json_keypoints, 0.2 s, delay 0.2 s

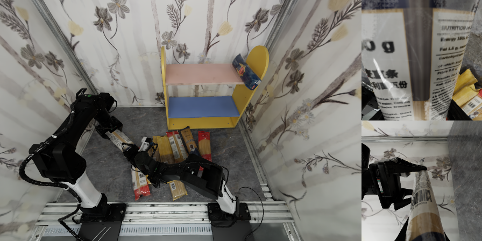R 266 220 201, 64 77 0, -1 1 -100, 22. L 338 292 200, 0 -1 -100, 77 -64 1, 64. Camera -58 -61 800, 64 -1 -77, -1 -100 1
{"right": {"points": [188.6, 127.9, 200.9, 266.0, 219.7, 221.5, 265.4, 220.0, 179.6]}, "left": {"points": [337.6, 293.6, 320.1, 369.9, 265.2, 200.5, 305.3, 318.6, 199.8]}}

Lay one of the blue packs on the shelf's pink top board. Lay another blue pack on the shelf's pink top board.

{"right": {"points": [189.8, 123.4, 224.1, 263.2, 218.1, 212.4, 263.4, 213.4, 192.9]}, "left": {"points": [331.4, 296.5, 334.2, 380.1, 259.2, 216.2, 292.7, 333.2, 212.4]}}
